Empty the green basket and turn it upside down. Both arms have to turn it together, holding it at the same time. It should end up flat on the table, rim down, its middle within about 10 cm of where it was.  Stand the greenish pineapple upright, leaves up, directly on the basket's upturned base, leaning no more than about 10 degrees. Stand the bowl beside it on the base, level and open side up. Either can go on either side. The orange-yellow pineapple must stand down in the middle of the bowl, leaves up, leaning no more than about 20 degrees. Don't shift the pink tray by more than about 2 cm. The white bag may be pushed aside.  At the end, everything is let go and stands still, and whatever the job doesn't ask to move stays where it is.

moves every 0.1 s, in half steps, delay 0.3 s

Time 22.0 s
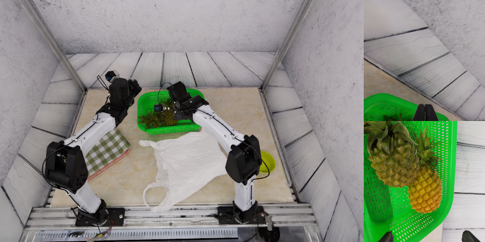C557 R500675393484578561496438578071 L446664416509527596570430513000

R529512476490472539500 L515524411488526535500
R524514475490474535500 L511532420487524532500
R522508479493474531500 L513532419488528535500
R515504479494474533500 L512532416487530537500
R505506479496476524500 L509530428488526531500
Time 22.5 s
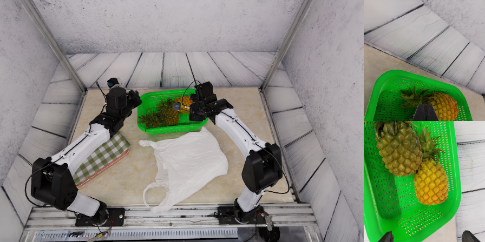C557 R514676391464575555506443582071 L449666400517535592582443506000

R498508482496482517500 L509532424489528534500
R486506485499484509500 L510538419488532535500
R486508485498486506500 L512548409487538540500
R489512485498488503500 L514548405486542541500
R489512485498490503500 L514548410488544542500
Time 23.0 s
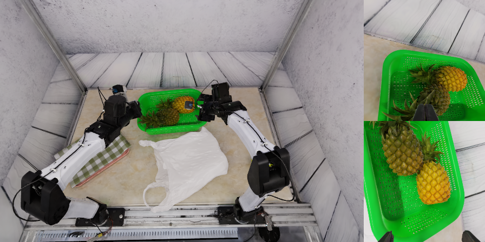C557 R520676391450570551510446584071 L452670387523544587591460496000

R492510487497492501500 L514550413486544541500
R495506494 L514556417486546541500
L514558420486546541500
L514556424488546538500
L512550433489544534500
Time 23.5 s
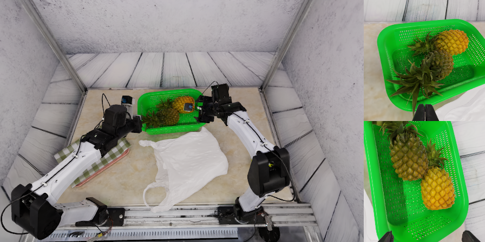C557 R518677389446569548507447584071 L455677372532556576595480475000

L507540444491536528500
L508536464494526520500
L508532479496518512500
L507532490497512508500
L506534495495508507500
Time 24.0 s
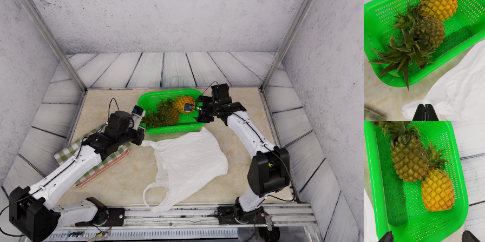C557 R518677389446569548506446584071 L458685362536568564589496454000

L508532498497508505500
L509528501498506503500
L508524503501506503500
L509522501
L506518499
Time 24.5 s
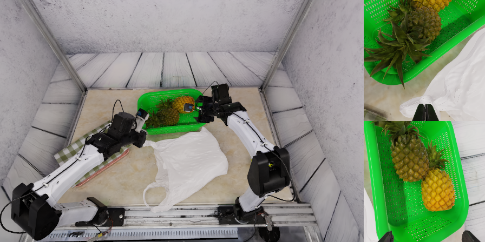C557 R518677389446569547506447584071 L459688361536571561586499449000

L504514498
L502510497
L501512496
L501512496
L499512494
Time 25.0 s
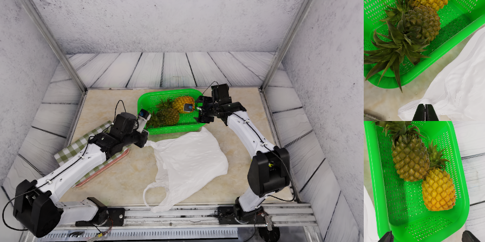C557 R518677389446570547506447585071 L461690362537571560585500448000

L498510496
L499504497
hold
hold
hold
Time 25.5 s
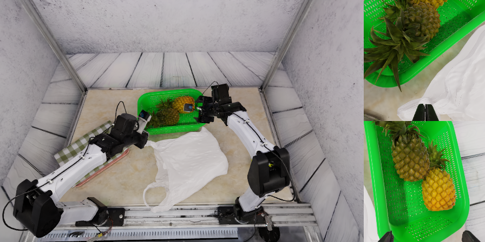C557 R518677389446570547506447585071 L460692362537571560585501447000

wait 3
L501498506496490495519
L501498513492480490519
L502496521488466482540
L502494528483456479529
L505486535483448476539
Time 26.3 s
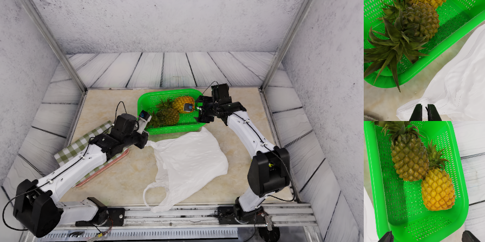C557 R518677389446569548506447584071 L461692361537571560585500448011

L501482537482444473525
L498486535481442475528
L496492531478442475516
L494494530478442475516
L495494528477442477508
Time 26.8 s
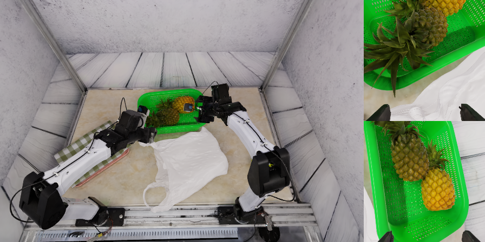C557 R518677389446569548506447584071 L463691366532572561594481472076

L493496527479440478505
L493496527479440478500
L492498526477440477500
L490498525476440478500
L490498525476440478500
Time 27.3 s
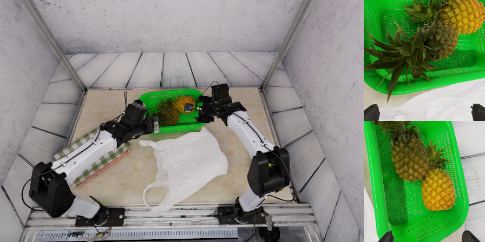C557 R518677389446570548506447584071 L464690371526575561594467501092

L488500524478440480500
L487504523476440478500
L487504523475440480500
L487504523475442480500
L485504521475440480500
